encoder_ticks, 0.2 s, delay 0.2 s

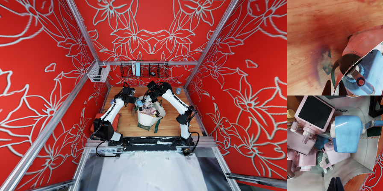R joints 44 117 131 -81 -5 -77, 317 25 245, 23 34 -91, 80 47 38, 0. L joints -15 82 74 -46 9 -1, 352 173 199, 50 -32 -81, -34 -93 15, 10. Camera -149 80 879, 64 -1 -77, -1 -100 1
2549,3378,3538,1130,1992,1167,0,1883,2983,2885,1527,2156,2040,10

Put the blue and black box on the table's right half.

2542,3355,3471,1195,1962,1149,14,1884,2981,2883,1525,2143,2037,0
